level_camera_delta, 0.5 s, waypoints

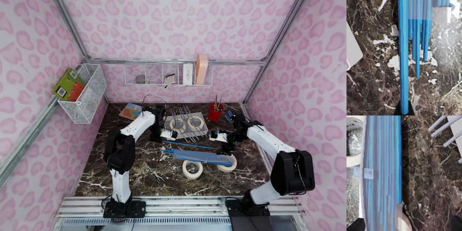R 260 751 398, -49 87 6, 13 0 99, 89. L -77 761 432, 13 99 -8, -13 -7 -99, 1. Camera 871, 0 77 64, 100 0 0

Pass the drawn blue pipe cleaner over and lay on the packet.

R500500500500500500501 L582489496506497499499
